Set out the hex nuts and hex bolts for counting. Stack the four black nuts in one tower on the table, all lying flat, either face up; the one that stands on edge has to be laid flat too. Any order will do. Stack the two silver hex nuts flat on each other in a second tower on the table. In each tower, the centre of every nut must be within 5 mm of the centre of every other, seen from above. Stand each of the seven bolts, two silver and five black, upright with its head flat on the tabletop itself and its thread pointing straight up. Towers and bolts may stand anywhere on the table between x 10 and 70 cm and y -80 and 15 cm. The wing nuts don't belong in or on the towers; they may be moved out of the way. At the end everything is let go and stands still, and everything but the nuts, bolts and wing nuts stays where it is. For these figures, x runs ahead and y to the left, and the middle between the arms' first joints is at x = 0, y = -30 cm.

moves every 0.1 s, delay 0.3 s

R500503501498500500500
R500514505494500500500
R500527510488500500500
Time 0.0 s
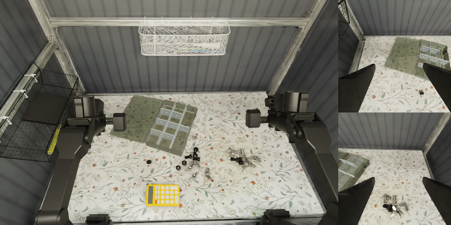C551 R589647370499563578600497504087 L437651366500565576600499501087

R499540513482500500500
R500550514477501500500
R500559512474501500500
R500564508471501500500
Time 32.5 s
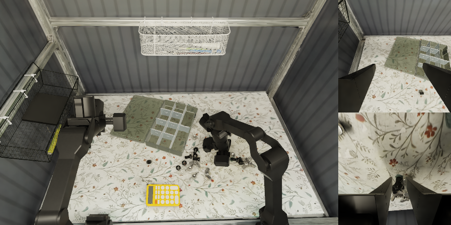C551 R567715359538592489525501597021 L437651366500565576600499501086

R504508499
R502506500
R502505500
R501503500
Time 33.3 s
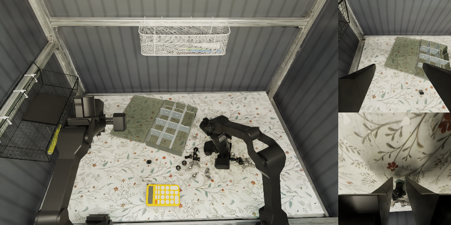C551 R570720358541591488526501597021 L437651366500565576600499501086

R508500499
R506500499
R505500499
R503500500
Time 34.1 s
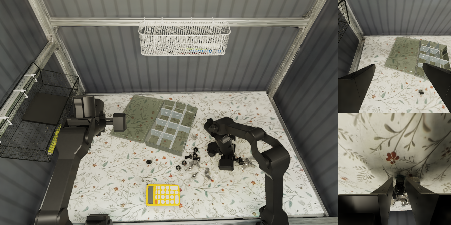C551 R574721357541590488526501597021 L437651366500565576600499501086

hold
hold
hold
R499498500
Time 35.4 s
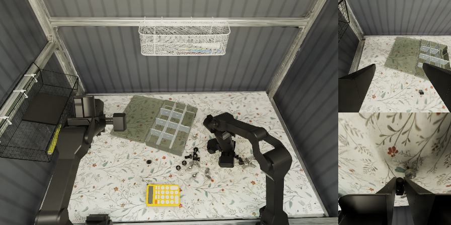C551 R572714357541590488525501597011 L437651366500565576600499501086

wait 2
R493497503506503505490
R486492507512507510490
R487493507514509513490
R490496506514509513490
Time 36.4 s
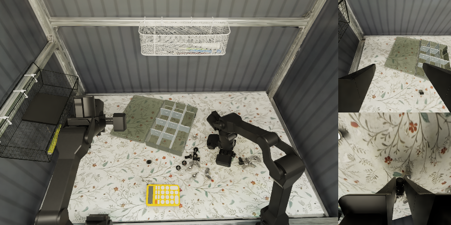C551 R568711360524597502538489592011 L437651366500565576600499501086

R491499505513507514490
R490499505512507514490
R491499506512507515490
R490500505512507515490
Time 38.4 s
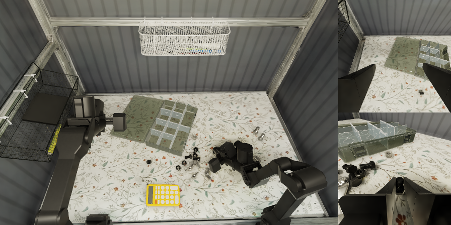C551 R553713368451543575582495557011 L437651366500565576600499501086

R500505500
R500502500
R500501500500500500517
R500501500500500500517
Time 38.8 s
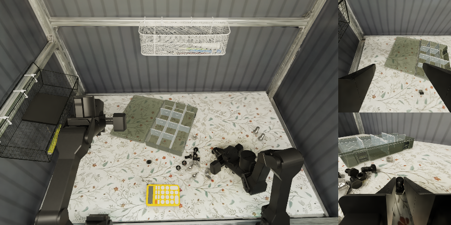C551 R553714368446531579582500557011 L437651366500565576600499501086

R501500500500500500516
hold
R501495497
R503489495
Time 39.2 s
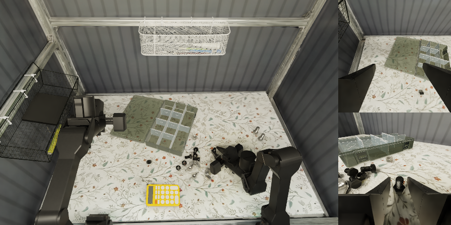C551 R553714368446530579582500557029 L437651366500565576600499501086

R504487494
R505487493
R511481496493504499500
R516477499485507498500
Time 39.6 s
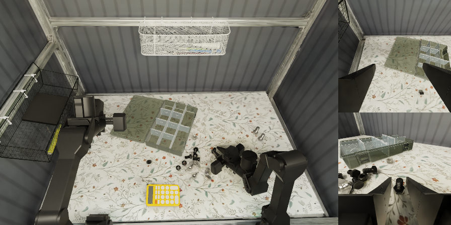C551 R554711367446530579582500557026 L437651366500565576600499501086

R518476500481509498500
R519473500482509499500
R519473500482509499500
R519474500482509498500
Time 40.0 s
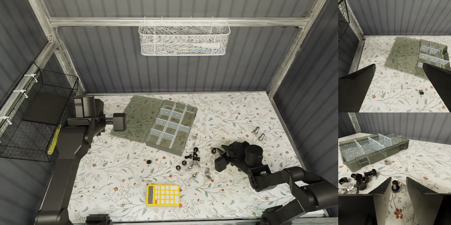C551 R559704366451541577586505552026 L437651366500565576600499501086

R519473500483509498500
R519473499482509498500
R511483500490505499500
R504494500497502500500
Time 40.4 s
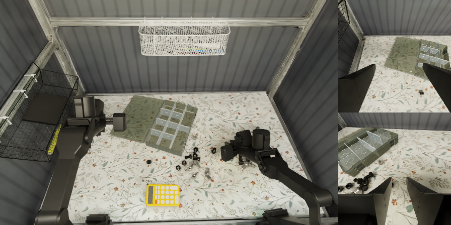C551 R566693366462561570591514538026 L437651366500565576600499501086

hold
hold
hold
R500502500498500500500
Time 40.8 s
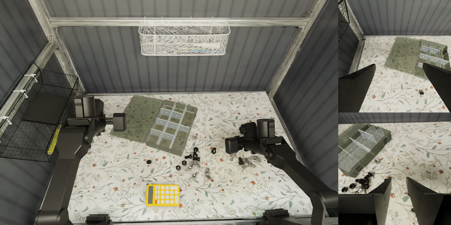C551 R570688366467569564594517530026 L437651366500565576600499501086

R502506502494501499500
R505509505489503499500
R508514506483506498500
R509520505478507497500
R511522505475508496500
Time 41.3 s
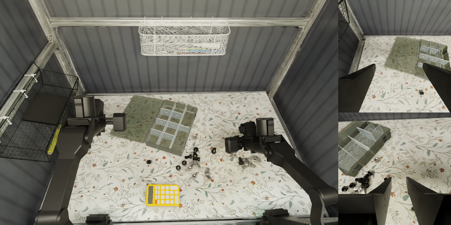C551 R570689366467573561594518529026 L437651366500565576600499501086

R513525503472509496500
R515525501471509495500
R515524497470509494500
R514523495470508493500
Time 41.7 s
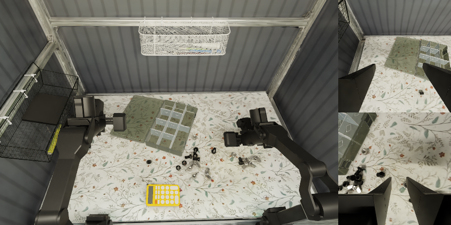C551 R574697368476589538597521513026 L437651366500565576600499501086

R514521493471507493500
R513518493474506494500
R512514493477506494500
R509511492481504495500
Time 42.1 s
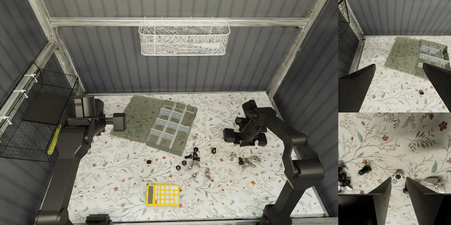C551 R580707367486599500599514494026 L437651366500565576600499501086

R507507494486503496500
R504504496492502498500
R502501499496501499500
hold
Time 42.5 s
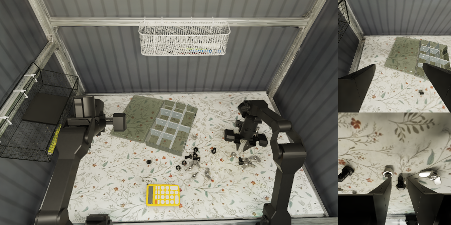C551 R584713364493596472599503484026 L437651366500565576600499501086

hold
hold
hold
R500505500498494500491
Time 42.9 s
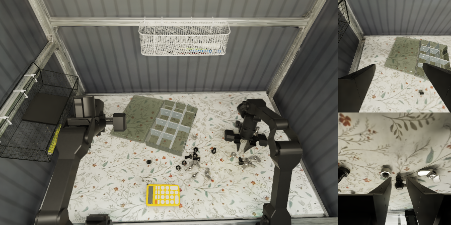C551 R585713363494594467599501483026 L437651366500565576600499501086

R499510500496488500491
R499512498496491500500
R500511497498497500506
R500509496
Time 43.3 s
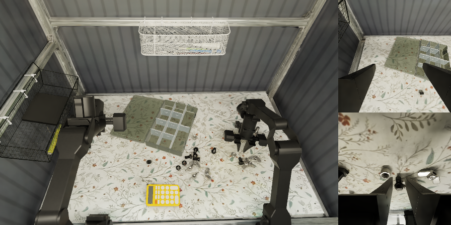C551 R585715363495594465599501487016 L437651366500565576600499501086

R500509496
R500507497
R500505498
R500503499
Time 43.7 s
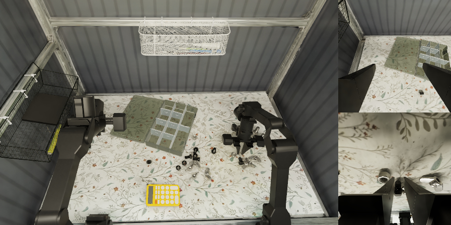C551 R585719362497593463600500493016 L437651366500565576600499501086

R500502499
R499501496
R499500493
R499500491
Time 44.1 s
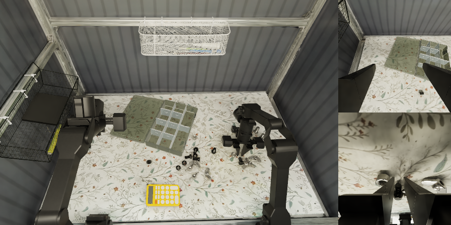C551 R585721361497593463600500493016 L437651366500565576600499501086

R500500492
R500500493
R500500495
R500500496
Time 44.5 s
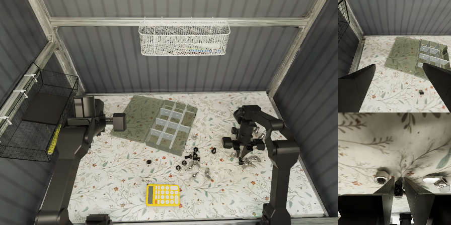C551 R584721359497593463600500493016 L437651366500565576600499501086

R500500498
R500500499500500500490
R500500500500500500490
R500500500500500500495
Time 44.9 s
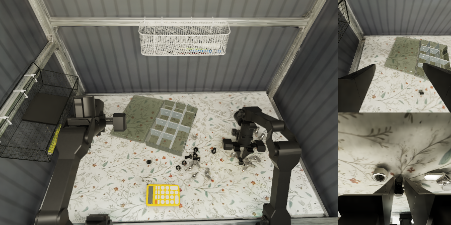C551 R584721357497593463600500493016 L437651366500565576600499501086

hold
hold
hold
R500498501
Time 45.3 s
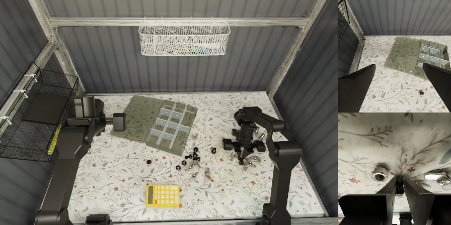C551 R584721357497593463600500493011 L437651366500565576600499501086

R500496501
R500492501
R500489502
R500484503
R500482503
R500488502
R501496500
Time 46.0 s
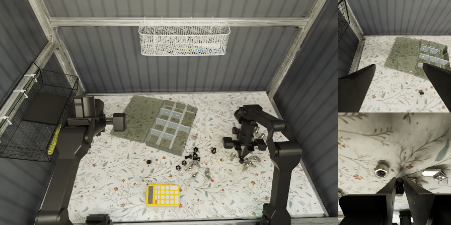C551 R584717358497593463600500493011 L437651366500565576600499501086

hold
hold
R502496508508499499490
R503491515516498498490
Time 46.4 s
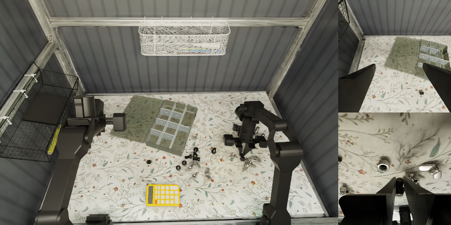C551 R584713358497593463600500493011 L437651366500565576600499501086

R505492518520498497490
R504496516519498497490
R504499515519498497490
R504499516520498497490
R504500516520499497490
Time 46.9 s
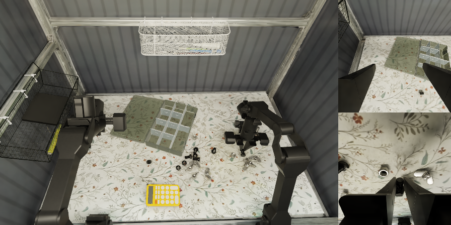C551 R586711364500598483600499495011 L437651366500565576600499501086

R504499516519499498490
R504500516519499497490
R504499516520499497490
R504500516520500497490
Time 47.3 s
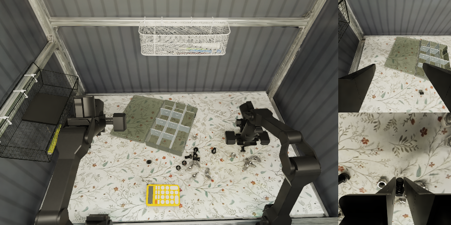C551 R587710370504599509600496496011 L437651366500565576600499501086

R503499516519500498490
R504499516519501498490
R505498515520501497490
R505499515520501497490
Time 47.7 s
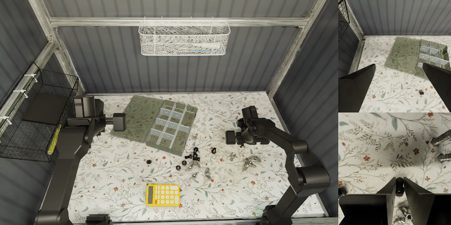C551 R588710376508593536600493495011 L437651366500565576600499501086

R504499515520502498490
R503499515519502498490
R504499514519502498490
R504499515519502498490
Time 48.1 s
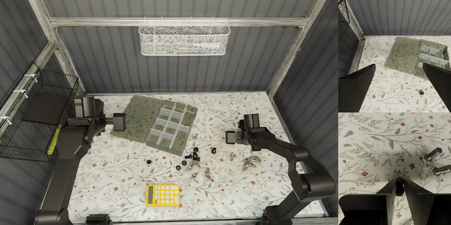C551 R590710382511580559599492492011 L437651366500565576600499501086

R504501514519502499490
R504502513520503499490
R504504512520503499490
R503506507519503499490
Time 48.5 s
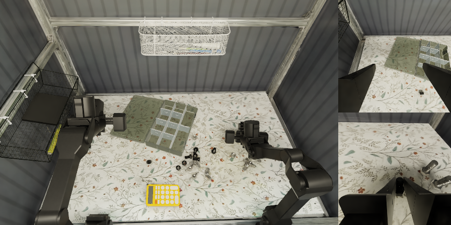C551 R591709389515561578599492487011 L437651366500565576600499501086

R501507503519502500490
R500506500519502500490
R500504500519502500490
R501504499512502500490
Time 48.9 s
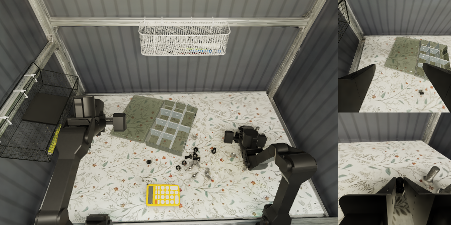C551 R593711393519537591598496482011 L437651366500565576600499501086

R501505499504501500490
R500503500
R500503501
R501501500500500500517
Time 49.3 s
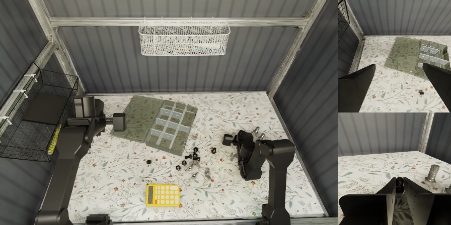C551 R592713393521517596598500479011 L437651366500565576600499501086

R500500500500500500517
R501500500500500500516
R501500500
R499495496
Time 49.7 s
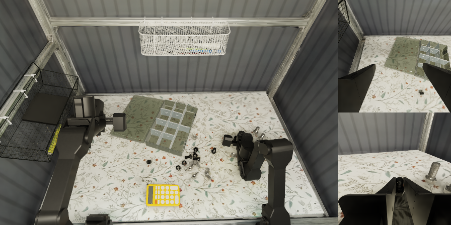C551 R593714393521517596598500479021 L437651366500565576600499501086

R498490494
R499484489
R498479486
R491480488495496494500
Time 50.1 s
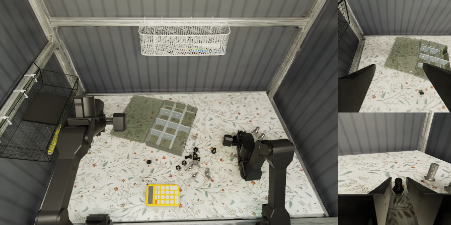C551 R592712392521517596598500479026 L437651366500565576600499501086

R484485492491493489500
R482487493489491486500
R481487492489491486500
R482486492490490486500
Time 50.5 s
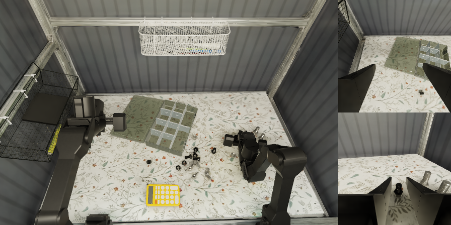C551 R590704388519520596598495482026 L437651366500565576600499501086

R482486493491490486500
R482485494491490486500
R481485494491489486500
R482485493491488486500
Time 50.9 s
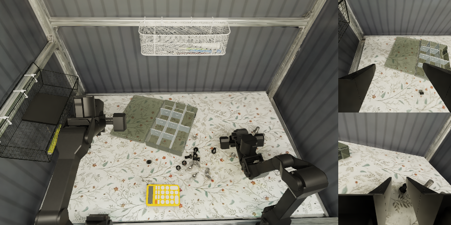C551 R582699385510531594597474498026 L437651366500565576600499501086

R482486493492488486500
R489492496495493492500
R496497498498498498500
hold
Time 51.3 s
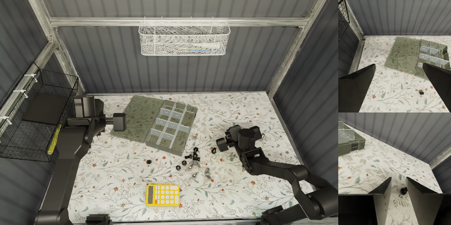C551 R575693382503542591589457517026 L437651366500565576600499501086

hold
hold
hold
R499500501500499499500
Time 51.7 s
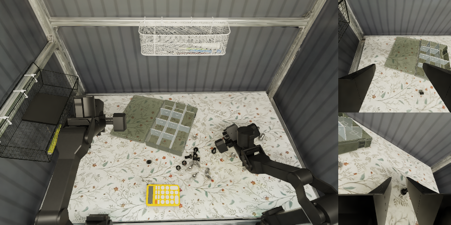C551 R572692382501545590586454522026 L437651366500565576600499501086

R497502502498497496500
R493504503496495493500
R489506504494492490500
R485509505492489487500
R482509505491487484500
R480512504490484482500
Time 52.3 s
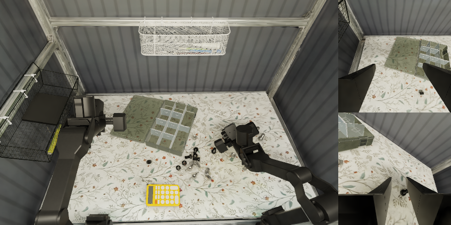C551 R571692383500547588582449528026 L437651366500565576600499501086

R478512504489481480500
R476515502487479478500
R474514500487477478500
R474514497487475478500
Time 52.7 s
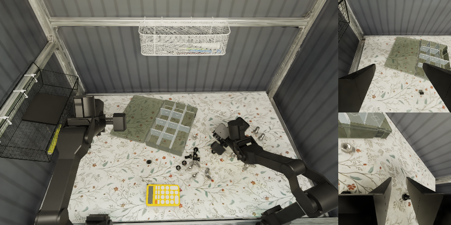C551 R564697384495559580562439549026 L437651366500565576600499501086

R474514495487472478500
R474513493486471478500
R474513490486470479500
R475511487486469480500
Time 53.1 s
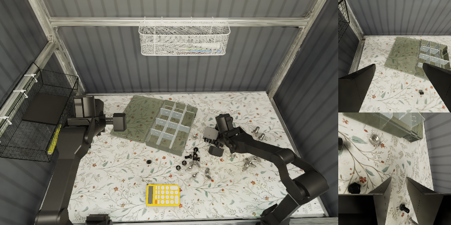C551 R553702384491575565521437575026 L437651366500565576600499501086

R477510486486468482500
R479508484487468483500
R480507483487469485500
R482506482487470487500
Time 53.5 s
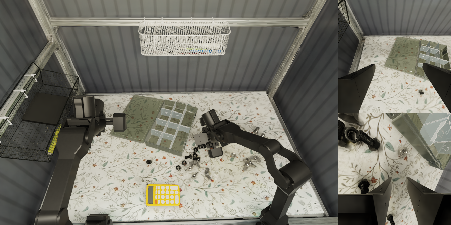C551 R543707380491589545471454584026 L437651366500565576600499501086

R484505482487471489500
R486504482488473490500
R488503483489476492500
R490501485491479494500
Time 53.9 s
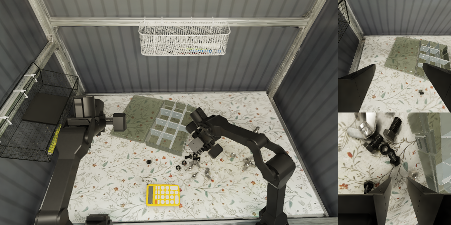C551 R535710373494597524431479569026 L437651366500565576600499501086

R492500486492482495500
R494500489493485496500
R496500492495489497500
R497500495497494498500
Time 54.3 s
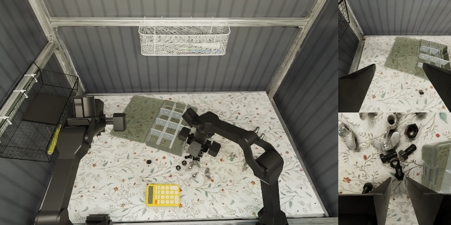C551 R531711366499600509411495546026 L437651366500565576600499501086

R499500498499497499500
hold
hold
hold
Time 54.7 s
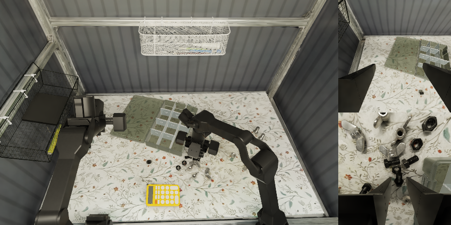C551 R529711363502600502406501534026 L437651366500565576600499501086

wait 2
R500504502502500500492
R499509504504500499492
R499511503503500499500
R499510502502500500506
R501510500
